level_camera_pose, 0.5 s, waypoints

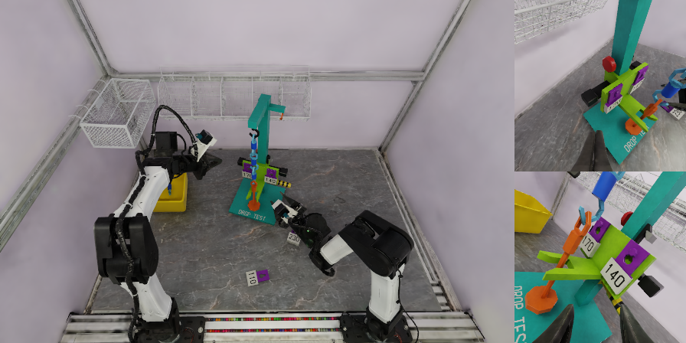R 79 739 478, -57 -3 82, 70 -54 47, 44. L -131 632 563, 77 43 48, 54 -2 -84, 0. Camera 877, 1 77 63, 100 -1 0
R520685369443497582570446547044 L467658391577543548554498416000

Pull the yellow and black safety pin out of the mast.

R532691380429504570521406527044 L488661406593526526527501404000
